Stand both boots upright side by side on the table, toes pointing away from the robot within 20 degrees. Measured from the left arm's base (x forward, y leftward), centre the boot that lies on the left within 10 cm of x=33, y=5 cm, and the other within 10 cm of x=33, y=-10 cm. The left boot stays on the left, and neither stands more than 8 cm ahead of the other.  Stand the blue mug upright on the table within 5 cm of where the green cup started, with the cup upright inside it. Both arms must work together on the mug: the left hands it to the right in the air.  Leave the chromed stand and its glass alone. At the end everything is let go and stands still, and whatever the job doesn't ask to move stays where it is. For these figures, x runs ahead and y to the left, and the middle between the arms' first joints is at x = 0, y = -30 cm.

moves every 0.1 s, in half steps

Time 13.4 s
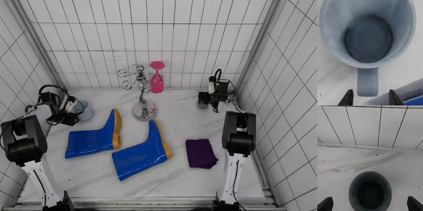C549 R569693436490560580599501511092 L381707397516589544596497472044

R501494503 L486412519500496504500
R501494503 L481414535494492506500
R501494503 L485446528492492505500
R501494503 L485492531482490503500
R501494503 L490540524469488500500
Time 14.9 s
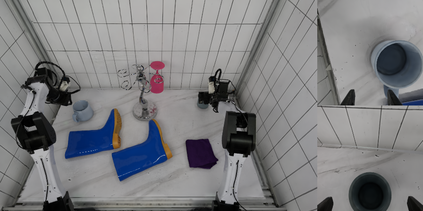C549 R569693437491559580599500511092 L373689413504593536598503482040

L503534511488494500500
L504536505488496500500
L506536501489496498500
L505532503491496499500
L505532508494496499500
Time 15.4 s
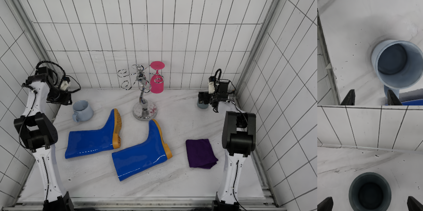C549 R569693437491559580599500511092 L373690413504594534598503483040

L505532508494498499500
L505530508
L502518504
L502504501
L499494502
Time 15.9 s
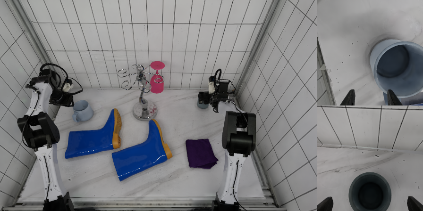C549 R569693437491559580599500511092 L374695413504595530599501484040

L499492502
L499492502
L499494502
L499494502
L500494500
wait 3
L530498497
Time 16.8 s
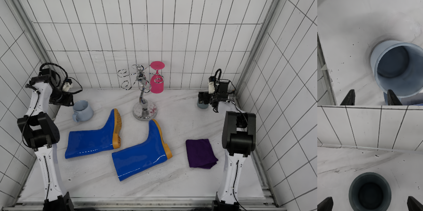C549 R569693437491559580599500511092 L374694413504595531599501484040

L560496495499502497500
L576492495
L586472502505502496500
L584464505509500496500
L572466502509498496500
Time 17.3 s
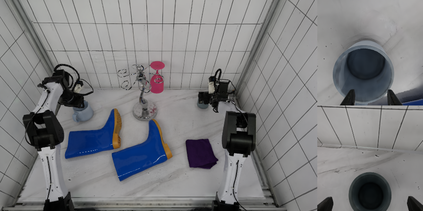C549 R569693437491559580599500511092 L390696412508596527598498480040

L554488508507498497500
L541508518507496497500
L520528524506496499500
L510548522
L502560523
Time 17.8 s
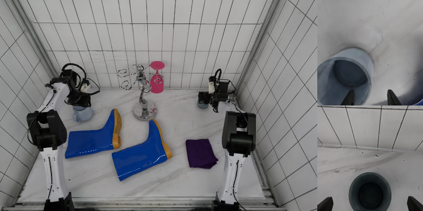C549 R569693437491559580599500511092 L397697414509595531598497480040

L501572522
L502568515
L501554510
L501536506
L501524506
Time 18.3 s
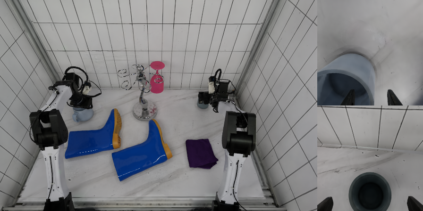C549 R569693437491559580599500511092 L397703417509595531598497481040

L502524501
L502526501
L500526500
L501524498
L502522497
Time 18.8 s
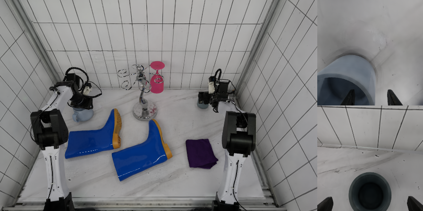C549 R569693437491559580599500511092 L397705417508595531598497481040

L501512498497500501460
L500502500500500500460
L499498502500500500482
L497490501502500501491
L497492501502500501491
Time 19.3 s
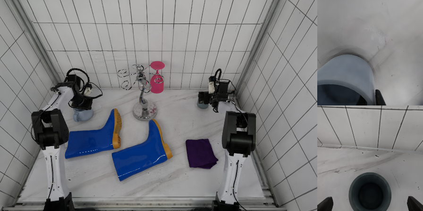C549 R569692437491559580599500511092 L398706417509595530598496481009

L497492501500500500491
L497476501
L497460501
L497444501
L497430501
L497442498
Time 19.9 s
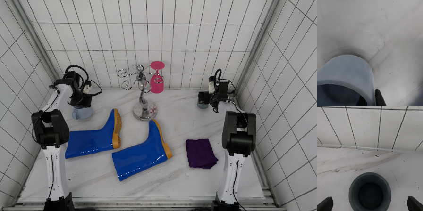C549 R569692437491559580599500511092 L398702417509595530598497481009

L499462494
L499482490
L499484494
L498482499
L497482501
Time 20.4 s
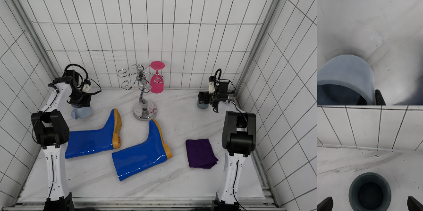C549 R569692437491559580599500511092 L398699416509595528598496482009

L498482503
L498486503
L497490501
L498496499
L498496499
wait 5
R480494478503498499500 L519480488500492500491
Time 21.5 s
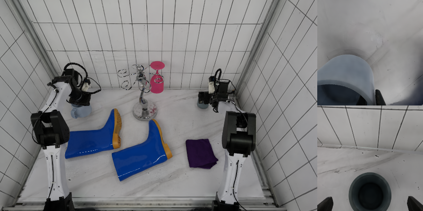C549 R569692437491559580599500511092 L398698417509595529598496482009

R458490458506496499500 L537464474498484499491
R445486437507494497500 L553448464498478499491
R450478452508494498500 L546440475503482499491
R452468456514496497492 L546432475506480499491
R455470451515498495492 L543438465501474498491
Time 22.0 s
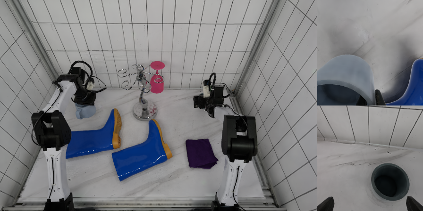C549 R561691429487557581599499516090 L406692413507596528599496489009

R447480434512498496495 L549446455498470496491
R458482453509498496500 L535456463498476499491
R458480453513498498495 L543456461499476497491
R463482446513500498495 L545456457499474497491
R454490427513498498500 L550454449500470496491
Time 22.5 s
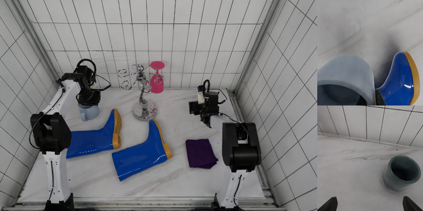C549 R552689418486553584598495519081 L415686406505596527600494502009

R464488447510500499500 L539460460502476497491
R462484448512498500495 L540460459503476495491
R464484445513500501495 L541462460503472495491
R456492426512500500500 L549464451501470494491
R464492445512500500500 L539468463503476495491
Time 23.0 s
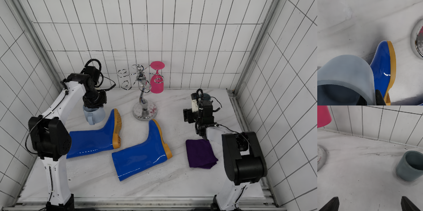C549 R541687405483548586597492523077 L427680397504596528598491517009

R463490449512500500495 L544468459503476495491
R465492446513500501495 L544472456504472493491
R459498430512500500500 L552472447504468493491
R468496445512500500500 L539474460506476494491
R469492448512502500500 L543472465509476494491
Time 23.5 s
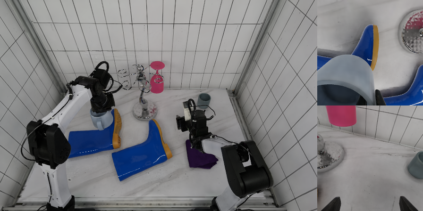C549 R531686394479542588596489527072 L438676389505596529595487528009

R469494443513502501500 L543476465509472494491
R463498427513500501500 L550480458509468494491
R471498444511500502500 L539482468509476494491
R476496448511502502492 L542482467509476494491
R474496444511502502492 L543482468510472495491
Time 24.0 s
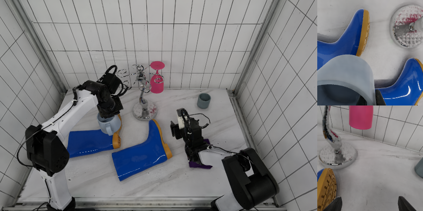C549 R523684384476536590594486530067 L448674381505595531591483539009

R467502428512500500495 L550484461510470495491
R474502444509500501500 L541484469510476495491
R482500446511502502495 L541484469512476496491
R480498441512502503495 L542484470514474497491
R474500425512500503500 L550486465513472498491
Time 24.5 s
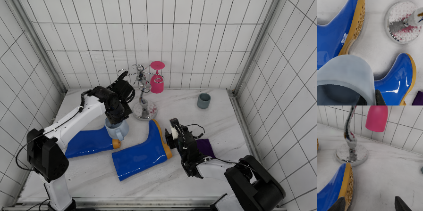C549 R515684373473531591593484533061 L458673375503594535586479548009

R479500442511500502500 L538486472510478499491
R486498447511502502500 L537486474510478499491
R485498441512500503500 L538484472512476500491
R478502425513498501500 L547484466515474502491
R485500444511500502500 L538486472512482500491
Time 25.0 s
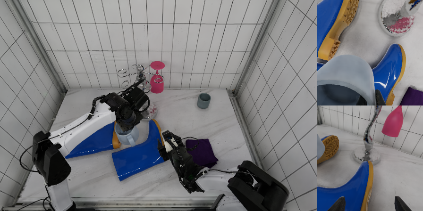C549 R504683358464523590590481540061 L472672366502592540581475554009

R486494451511500502495 L516488489509484501491
R482490449513500501495 L491494506505486503491
R470492434514496500500 L483494513506488506491
R484498450510498499500 L485496509504492505491
R483498459511500497500 L488498509503494507491
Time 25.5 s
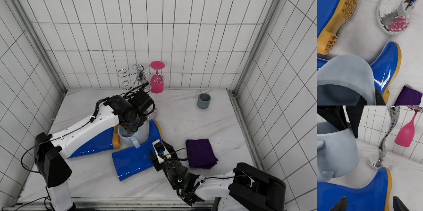C549 R496679347457515589587481545056 L474671365501591542578473556009

R478500460512500496500 L489498507501496506491
R462502451512496496500 L494500506
R471500463509498496500 L496504502
R476490478510502499500 L498508499
R478482486509504501500 L501504498
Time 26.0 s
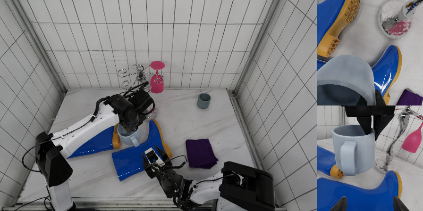C549 R489679340453511588585477548056 L473670366498590543577474558009

R473486486509502501500
R476492485507500500500
R483498489507500497500
R489500491
R491498492
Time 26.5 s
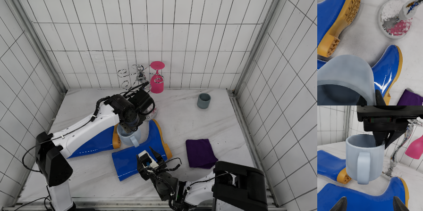C549 R482675337451506587584476549056 L473671366498590543577474558009

R490500494504500498500
R488502493
R488506493
R493506493
R499506497
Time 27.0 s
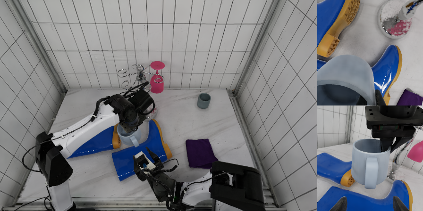C549 R479674336450505587584475549056 L473670366498590543577474558009

R504510498
R506512499
R506512499
R504512500
R503510499
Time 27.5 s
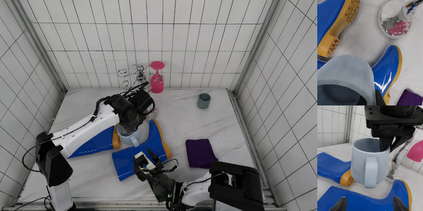C549 R479674336451505587584475548056 L473670366498590543577474558009

R504508498
R504506498
R503504499
R503504499
R503506499
R503506499
R503506499
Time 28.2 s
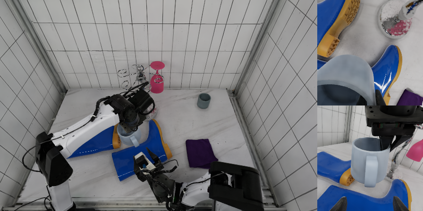C549 R480675336452505587584474548056 L473670366498590543577474558009

R502504501
hold
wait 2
R487496525500498507500
R474492550500496514500
R464488562502494520494
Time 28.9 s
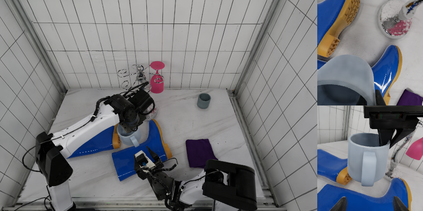C549 R480678340453506588584473547055 L473670366498590543577474558009

R454472559501492524494
R452464543502490523500
R453464537502490520500
R465474523502492515500
R477482511500492512500
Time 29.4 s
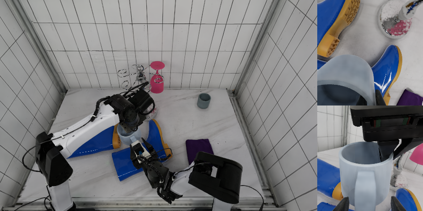C549 R474676348452502587585479548051 L473670366498590543577474558009

R483484504499494509500
R486482503501494510500
R488482504499496509500
R491482504499496509500
R491484504500498507460
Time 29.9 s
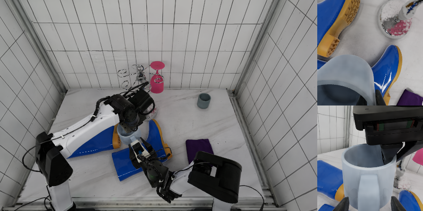C549 R473675349450501586585481550042 L473670366498590543577474558009

R494488501501498506460
R497492501501500503467
R497496501503500499481
R497496501503500499481
R497496501503498499481
R498496499 L498502499500500500540
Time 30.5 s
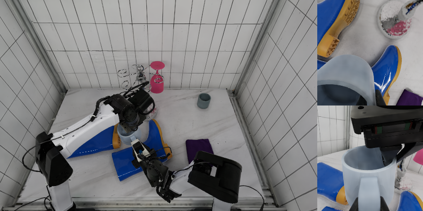C549 R472674349450501586585483550020 L473670366498590543577474558009

R498496499 L498502499500500500540
R498496499 L498502499500500500536
L498504499500500500508
L499504497
L498504496
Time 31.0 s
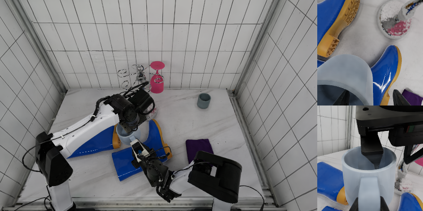C549 R472674349449501586584481551020 L473670366498590543577474558054

L498504496
hold
L499470490
L497438482
L498436485
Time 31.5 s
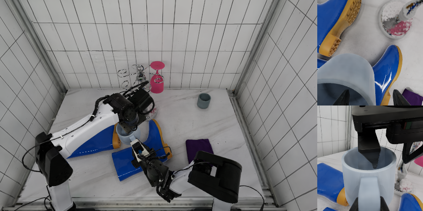C549 R472674349449500586584482551020 L473667366498590543577474558054

L486426484503504499500
L471428482498508503500
L471438487498506503500
R524508518497504501490 L466448498500512504508
R550512533496506502490 L455472508497514508508
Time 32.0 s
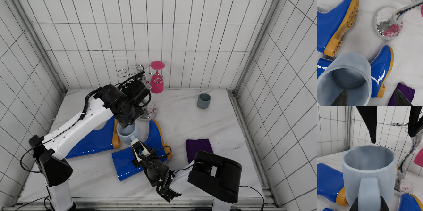C549 R473674350450500586585482550020 L470657365500590544579473555060

R572518547495510504490 L447478514497518508505
R557516530495506504490 L460474511501516503500
R550502529497502508490 L466474509502518501505
R550492533500502512490 L467478512501520503505
R561494542499502513490 L461484518501522503500
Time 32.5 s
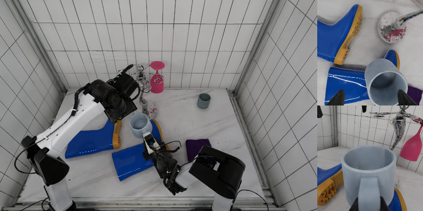C549 R484677359455502590588483544020 L463655368500590543583476550067

R551492532500502512490 L469488516501518503500
R543490534500502512490 L472492518502518501506
R541488537500502512490 L476496523503520499506
R547488550500504512490 L472502530503522499500
R539490540501504510490 L478498524503518499500
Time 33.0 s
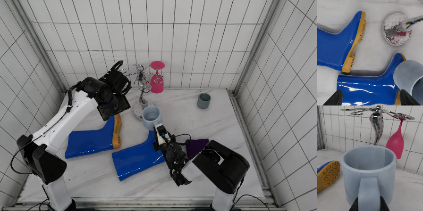C549 R498677371464501593593488536020 L454658373501592540588480544072

R532488543501502510490 L480498525506518499505
R528488550501500510490 L482504524506520499505
R533490565501502510490 L478512528503522499500
R528494550500504507490 L481502526504516498500
R524502548499502506490 L485502528507518497505
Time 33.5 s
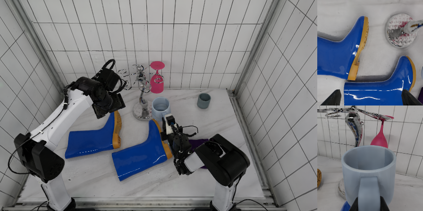C549 R507676383470498595595491529020 L448661377503592538591481537078

R525506551497500505490 L487512529504520498505
R533508565497502505490 L480522532503520499500
R529506551497504505490 L485512528504516498500
R526516549493502503490 L487518529506518499505
R527526552492500502490 L489526529504520500505
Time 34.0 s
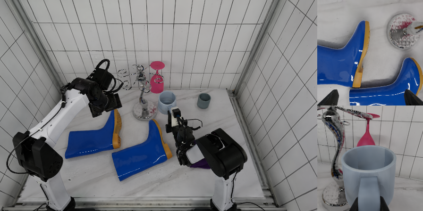C549 R514676394475497597597494525020 L443666381506593537594482530085

R533532565489502503490 L485536531503522499500
R529528551490502501490 L488522528504516500500
R525532546489502503490 L491526530504518500500
R523534550489500503490 L493532531504520500500
R529542563487502502490 L487544532502522501500
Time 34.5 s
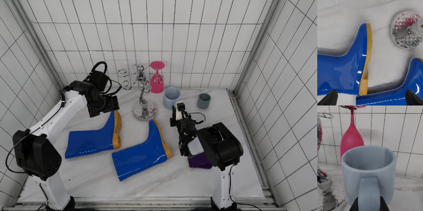C549 R521680405479500598598495521020 L439671384508593537596483522086

R526536549487502502490 L489538529502518501500
R529538548487502502490 L492540528502520501506
R525542551487500502490 L498542527503522502506
R528548565487502502490 L494550529503524502500
R524544548487502502490 L496542526503518502500
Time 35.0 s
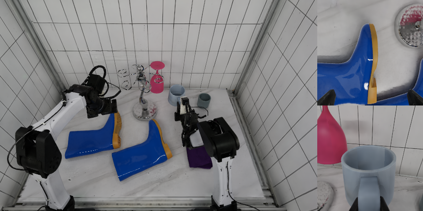C549 R529687417483504598598496517020 L435679386510593535598485513092

R527544547487502502490 L498544527503520502500
R525542551488502504490 L502544527504520500500
R530544566488502504490 L499552528504522500500
R526540549489502503490 L500544523503518499500
R527542547489502503490 L501544524503518502500
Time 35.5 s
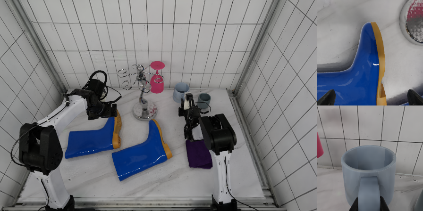C549 R536692428487508599599497513020 L433687388511594533599487503092

R527546552489502503490 L506544525504520500500
R530548566489502503490 L504554524503522502500
R527542547489502503490 L503546521502518501500
R516544524489500503490 L503530518503512499500
R500546504491498504490 L504512517506508499500
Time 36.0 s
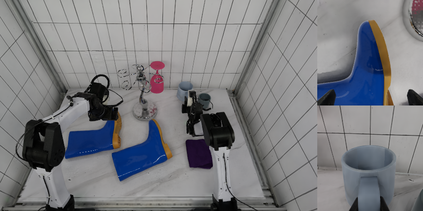C549 R542698437490510599599498510020 L433694390512594532599489495092

R493550500493498503490 L506504513504506498500
R491550499495498504490 L505504510504504498500
R493530500 L504504509
R492506502 L504504509
R493496503 L501506506
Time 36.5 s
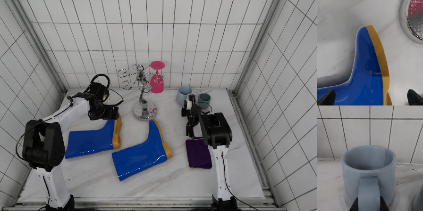C549 R542706437490514598599499510020 L434694392513593534599488493092

R493496503 L502506501
R493496503502498501540 L500506500
R493496503502498501540
R494500501502498501533
R497512498
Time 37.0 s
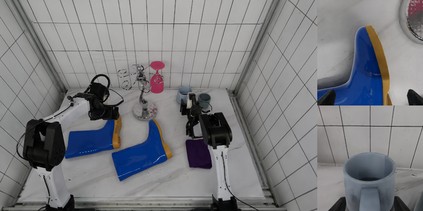C549 R542703438489510599599499511059 L434695392514593534599488493092

R496518495494498501500
R498520496493498500500
R498518496493500500500
R501488484494500499509
R502462473494500499509
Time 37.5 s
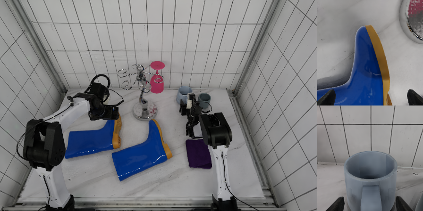C549 R541705437489513599599500511066 L434695392514593534599488493092

R503448469496500500505
R509404475497500501510
R513378482499500502510
R514402485499500502506
R532432498486498500507
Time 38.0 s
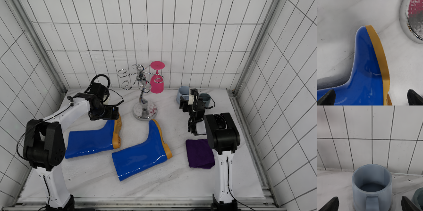C549 R541690434487514598599500513079 L434695392514593534599488493092

R554470508469498500506
R581492513457500497509
R593482513455502496506
R584476498458500495508
R568482486459498494505
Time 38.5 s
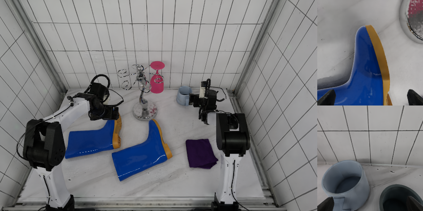C549 R558691437490536593600503509091 L434695392514593534599488493092

R552490476463496491500
R540492473468494492500
R534486472475494491500
R530476474483496494500
R527464479490496494500
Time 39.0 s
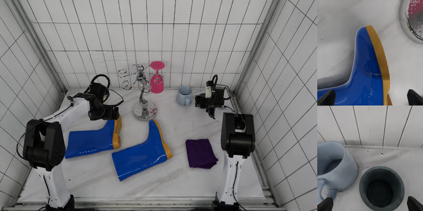C549 R565696433490555583599503509092 L434695392514593534599488493092

R524454484494496494500
R522450488497496493500
R521448489497496493500
R521448489497496493500
R518448490500498493500
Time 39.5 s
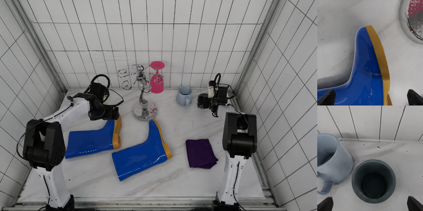C549 R569696432490561579599503510092 L434695392514593534599488493092

R514450492503498495500
R509450494506498494500
R507450497508498495500
R508448498508498495500
R508448498508498495500
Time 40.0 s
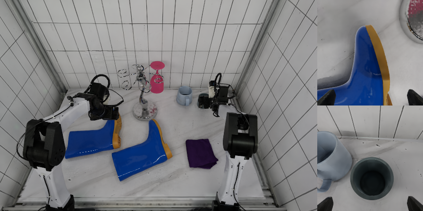C549 R569696431491562578599502510092 L434695392514593534599488493092

R507452500508498495500
R504464500507498497500
R502486501
R498506499
R498512499
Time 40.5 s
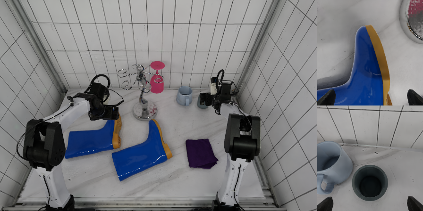C549 R570689431491559580599500511092 L434695392514593534599488493092

R500510500
R500510500
R500510500
R500508500
R500508500
R500508500
R500508500
R500508500
R498528522 L503520507
R496548545 L505538515500498500500
R495556553 L506546520
R494558548 L510554530
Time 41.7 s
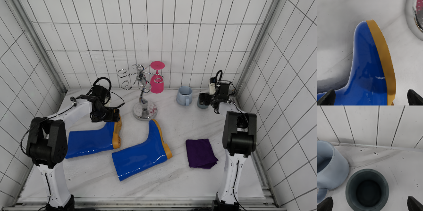C549 R571696436491560579599501511092 L434702392513594531599488493092

R495546539 L513554536507498497500
R495534539 L516556543508498498500
R493532538 L518560544508498498500
R490522527 L516538536508498498500
R492514516 L511512528509498496500
